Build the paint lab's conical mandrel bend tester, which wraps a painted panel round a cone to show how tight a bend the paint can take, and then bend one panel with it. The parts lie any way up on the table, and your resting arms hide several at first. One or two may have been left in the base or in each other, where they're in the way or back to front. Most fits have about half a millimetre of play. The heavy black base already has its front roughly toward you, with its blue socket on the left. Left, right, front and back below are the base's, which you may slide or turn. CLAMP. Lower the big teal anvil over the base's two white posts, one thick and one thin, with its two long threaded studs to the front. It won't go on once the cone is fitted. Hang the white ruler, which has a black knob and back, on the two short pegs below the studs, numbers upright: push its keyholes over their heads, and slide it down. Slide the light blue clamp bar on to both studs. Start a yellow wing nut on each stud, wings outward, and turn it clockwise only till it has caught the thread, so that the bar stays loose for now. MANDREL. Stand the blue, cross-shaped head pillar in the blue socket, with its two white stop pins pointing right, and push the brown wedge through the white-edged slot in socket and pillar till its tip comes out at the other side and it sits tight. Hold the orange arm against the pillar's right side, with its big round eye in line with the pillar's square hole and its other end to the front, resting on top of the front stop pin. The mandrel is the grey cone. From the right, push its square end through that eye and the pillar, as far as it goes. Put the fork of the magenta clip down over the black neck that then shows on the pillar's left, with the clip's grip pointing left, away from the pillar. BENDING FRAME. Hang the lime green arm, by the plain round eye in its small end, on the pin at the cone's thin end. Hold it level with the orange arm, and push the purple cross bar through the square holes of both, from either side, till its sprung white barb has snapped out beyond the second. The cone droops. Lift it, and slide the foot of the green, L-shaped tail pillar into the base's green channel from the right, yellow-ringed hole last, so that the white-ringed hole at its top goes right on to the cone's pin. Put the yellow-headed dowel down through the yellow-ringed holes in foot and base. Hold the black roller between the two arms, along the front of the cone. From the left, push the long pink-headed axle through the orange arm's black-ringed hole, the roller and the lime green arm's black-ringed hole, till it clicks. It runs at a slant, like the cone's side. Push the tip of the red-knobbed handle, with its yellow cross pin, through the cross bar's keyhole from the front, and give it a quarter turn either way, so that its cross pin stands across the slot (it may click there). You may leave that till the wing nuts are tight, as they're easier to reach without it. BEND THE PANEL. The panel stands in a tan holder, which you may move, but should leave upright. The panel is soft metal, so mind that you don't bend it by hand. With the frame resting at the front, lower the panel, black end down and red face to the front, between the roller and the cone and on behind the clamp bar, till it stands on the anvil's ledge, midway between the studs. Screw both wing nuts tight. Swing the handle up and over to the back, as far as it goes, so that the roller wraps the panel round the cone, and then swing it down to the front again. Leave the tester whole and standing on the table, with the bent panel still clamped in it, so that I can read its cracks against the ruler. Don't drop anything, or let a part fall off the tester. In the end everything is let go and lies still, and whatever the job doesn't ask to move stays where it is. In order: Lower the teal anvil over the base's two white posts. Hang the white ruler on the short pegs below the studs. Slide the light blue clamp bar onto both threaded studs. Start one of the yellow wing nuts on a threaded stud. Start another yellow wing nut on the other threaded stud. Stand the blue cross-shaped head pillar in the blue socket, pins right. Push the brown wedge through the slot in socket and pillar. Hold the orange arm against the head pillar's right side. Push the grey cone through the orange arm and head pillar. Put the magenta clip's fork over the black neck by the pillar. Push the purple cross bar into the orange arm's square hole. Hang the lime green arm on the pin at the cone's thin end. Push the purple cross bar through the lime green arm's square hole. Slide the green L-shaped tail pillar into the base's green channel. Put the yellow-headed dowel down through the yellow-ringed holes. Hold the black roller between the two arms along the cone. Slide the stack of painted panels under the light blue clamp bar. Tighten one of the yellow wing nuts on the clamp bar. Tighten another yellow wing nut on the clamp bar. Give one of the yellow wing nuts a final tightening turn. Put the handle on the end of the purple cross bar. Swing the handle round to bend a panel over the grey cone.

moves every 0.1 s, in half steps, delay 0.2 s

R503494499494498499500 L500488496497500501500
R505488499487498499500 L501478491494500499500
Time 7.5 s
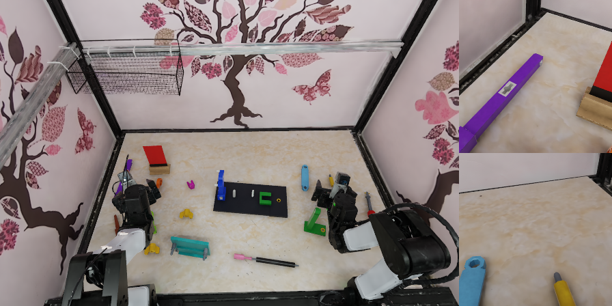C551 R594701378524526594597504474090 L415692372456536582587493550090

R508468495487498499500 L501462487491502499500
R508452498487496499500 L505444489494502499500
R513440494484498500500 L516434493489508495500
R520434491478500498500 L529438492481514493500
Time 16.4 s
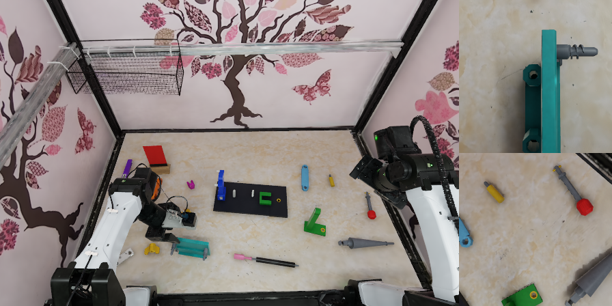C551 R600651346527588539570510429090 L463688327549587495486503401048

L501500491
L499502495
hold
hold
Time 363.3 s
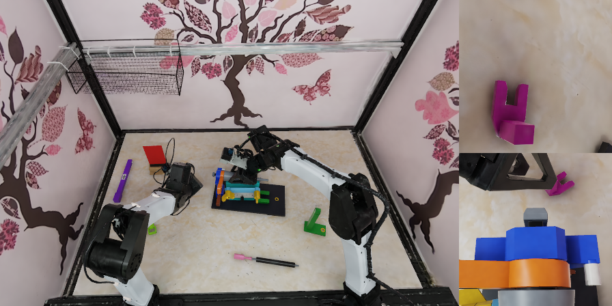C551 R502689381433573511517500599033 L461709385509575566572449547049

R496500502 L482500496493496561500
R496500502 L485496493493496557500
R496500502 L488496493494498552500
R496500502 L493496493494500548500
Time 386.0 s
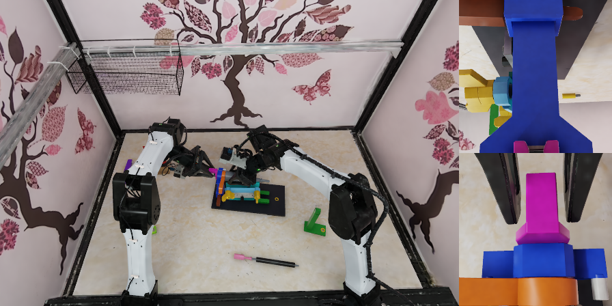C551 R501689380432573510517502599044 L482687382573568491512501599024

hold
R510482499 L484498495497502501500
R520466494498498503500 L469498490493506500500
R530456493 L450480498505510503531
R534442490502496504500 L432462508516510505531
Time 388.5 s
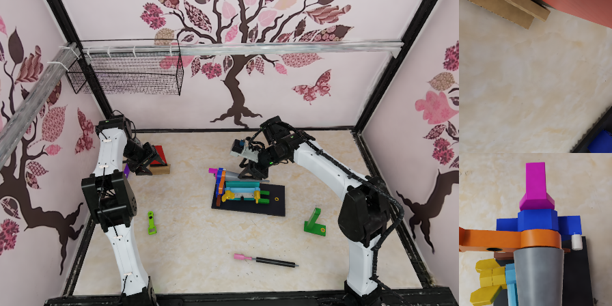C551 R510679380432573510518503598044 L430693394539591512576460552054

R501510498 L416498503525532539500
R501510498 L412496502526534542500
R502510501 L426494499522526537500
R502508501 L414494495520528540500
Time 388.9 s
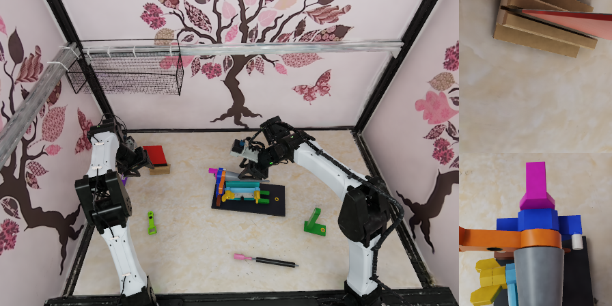C551 R510680379432573510518503598044 L417698394528595516589468532054

R501506503 L407494495521532543500
R499506502 L422486497519526538500
R499506502 L415490493515524537500
R501506503 L415490490515522537500
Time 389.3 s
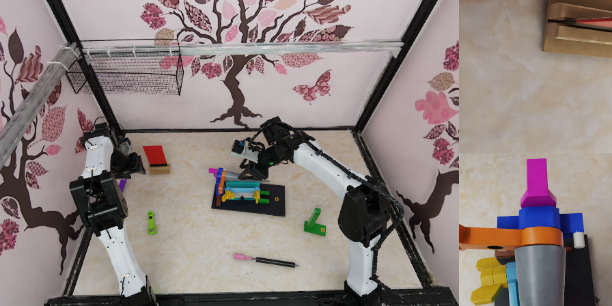C551 R510680379432573509518504598044 L408702393519597518596478518054

R501506503 L428486491513518532500
R501504503 L430488488512514531500
R499504502 L434482490511512528500
R501504503 L438482490511510528500
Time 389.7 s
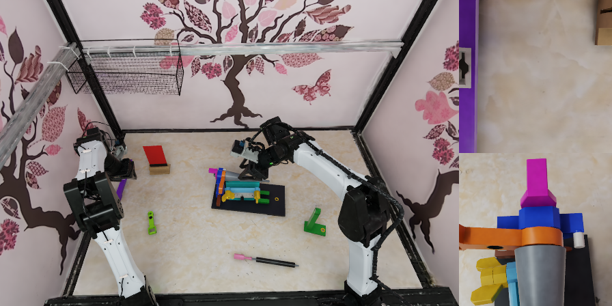C551 R510680379432573509518504598044 L399705391511598519599487507054

L449478492510508525500
L456482495511504521500
L463484499510502518500
L467486501508500517500
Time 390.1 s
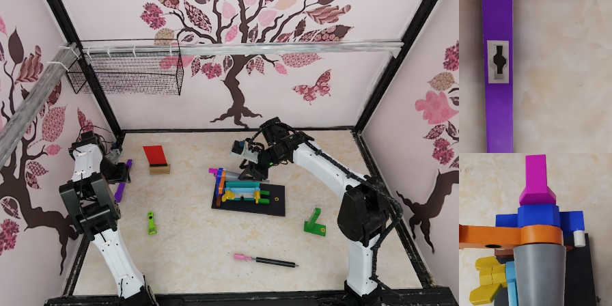C551 R510681379433573509518504598044 L394707389507598519600493502054

L468486499507500516500
L469486500508498514500
L472488504508498514500
L474488508509498515500
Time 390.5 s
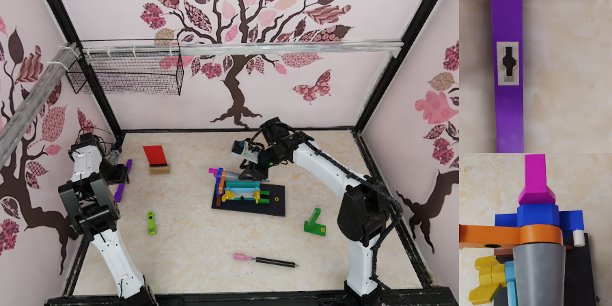C551 R510681379433573509518504598044 L393708389505598520600494500054

L475488510509498515500
L477488507508498514500
L478486505506498513500
L480486502506498513500
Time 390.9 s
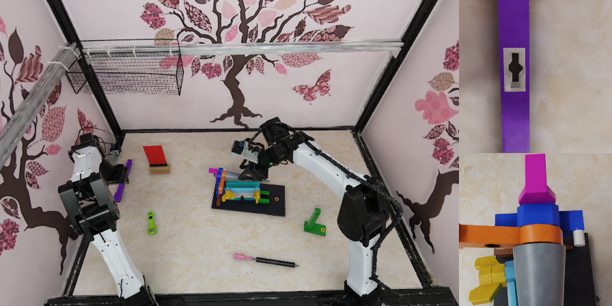C551 R510681379433573509518504598044 L392709390504597522600496500054

L480486502505498510500
L480486502505498510500
L481484500505498510500
L484486500505498510500
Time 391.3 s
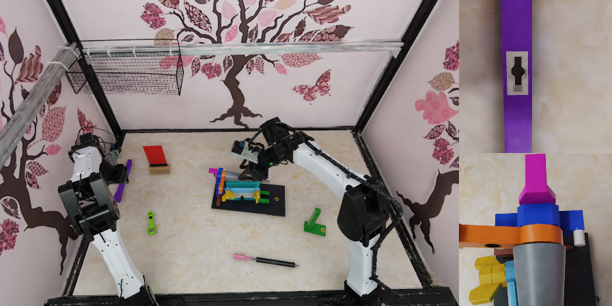C551 R510681379433573509518504598044 L391709390504597523600496500054

L487484499504498509500
L489480503505500508500
L492484505504500505500
L496492502
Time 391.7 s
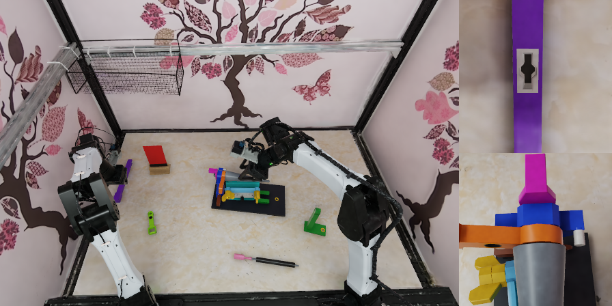C551 R510681379433573509518504598044 L390709390500597523600500501054

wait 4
L497514512503500499500
L495528523506500501500
L497544524
L501558517501500498500
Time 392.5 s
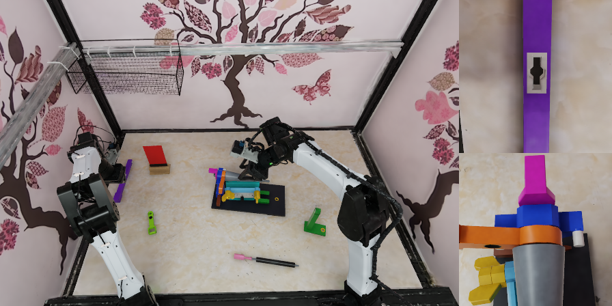C551 R510681380433573509518504598044 L389707391498597525600502501054

L506568509496500495500
L509562505493500493500
L512566503491500495500
L513564501490500494500
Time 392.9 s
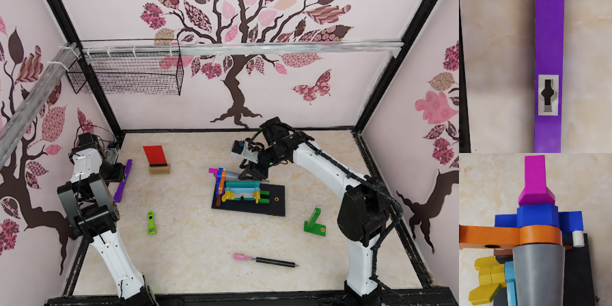C551 R510681380433573509518504598044 L388709394496595530600504501054

L513562501491500495500
L512564500490500494500
L513564498490500494500
L514566497490500494500
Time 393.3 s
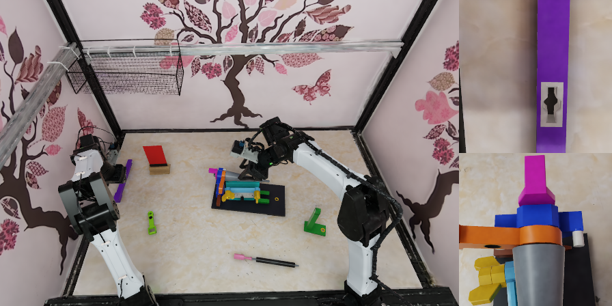C551 R510681380433573509518504598044 L387712394496596529600504501054

L512562496490500494500
L512556496490500494500
L512552496491500495500
L513548494493500493500
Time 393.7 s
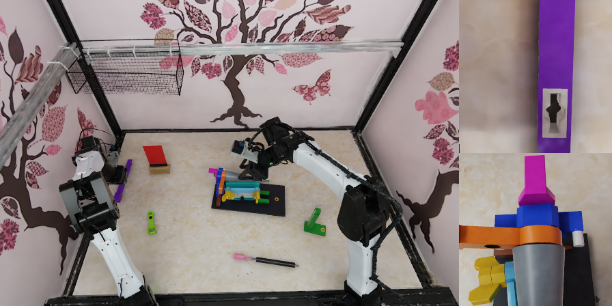C551 R510681380433573509518504598044 L387714395496596529600504501054

L513544494491500495500
L515544495491500495500
L515542495491500495500
L513538494491500495500
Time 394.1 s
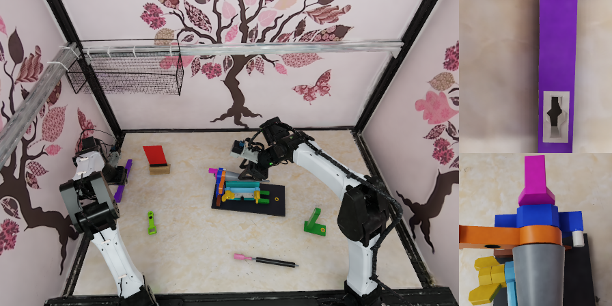C551 R510681380433573509518504598044 L387715395496596529600504501054

L512528496493500496500
L508512498
L504500500
hold
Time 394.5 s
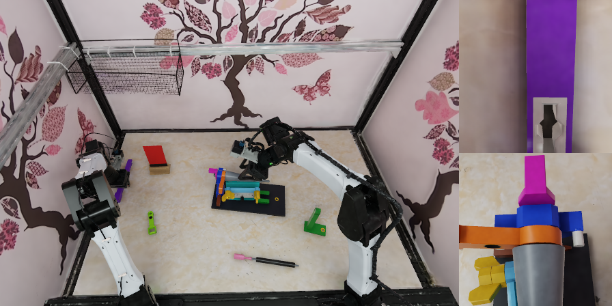C551 R510681380433573509518504598044 L388721394498597525600502500054

hold
L500498500501500498460
L500498500501500498460
L500498500501500498464
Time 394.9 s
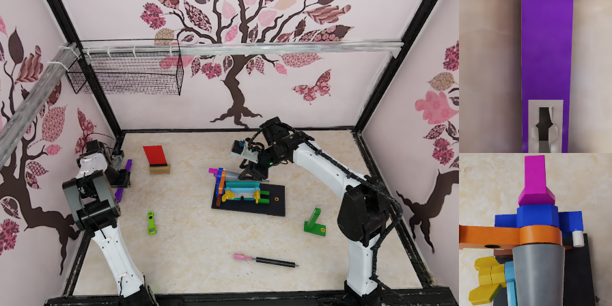C551 R510681380433573509518504598044 L389721394498597525600502501045

L500498500500500500483
L500498500500500500483
L500498500500500500483
hold
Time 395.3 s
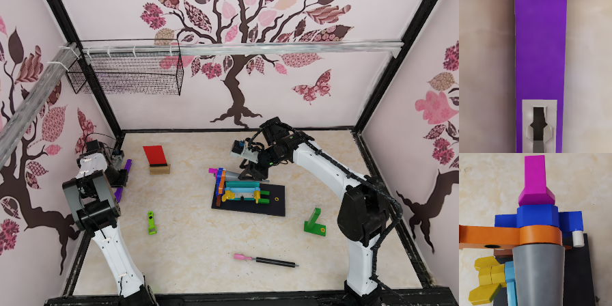C551 R510681380433573509518504598044 L389721394498597525600502501018

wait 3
L503472495
L505444489
L498422476
L490400466502502501490
L493378454510508504490
L496364449518516509490
L509362447527526514490
